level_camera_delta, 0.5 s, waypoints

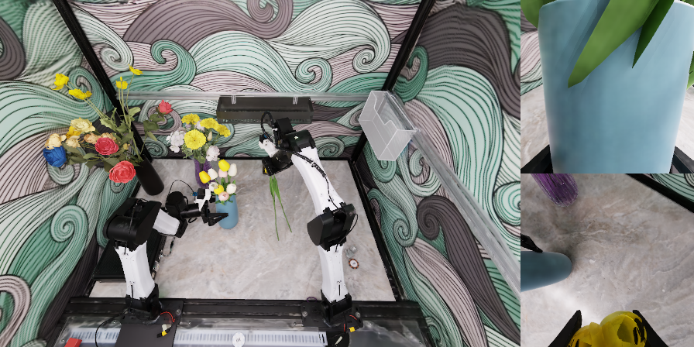R 36 625 563, -34 88 34, 82 11 56, 45. L -147 758 487, 98 2 20, 20 -2 -98, 87. Camera 886, 0 75 66, 100 0 0

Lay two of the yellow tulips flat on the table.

R506608512476523476490 L500500500500500500484
